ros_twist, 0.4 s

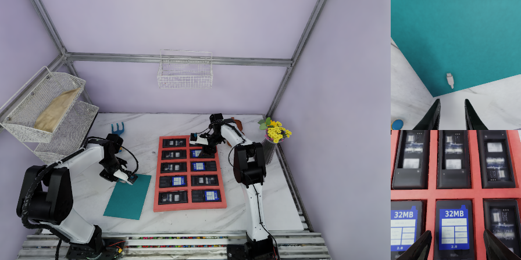R 454 -87 54, -3 57 -82, 100 8 2, 66. L 278 289 59, -1 1 -100, -93 37 1, 31. Camera -98 -54 862, 65 0 -76, 3 -100 3

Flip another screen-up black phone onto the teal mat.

right_twist: {linear: {x: -0.002, y: -0.002, z: -0.002}, angular: {x: 0.00, y: -0.01, z: 0.00}}
right_gripper: {position: 0.067}
left_twist: {linear: {x: 0.000, y: 0.000, z: 0.000}, angular: {x: 0.00, y: 0.00, z: 0.00}}
left_gripper: {position: 0.032}
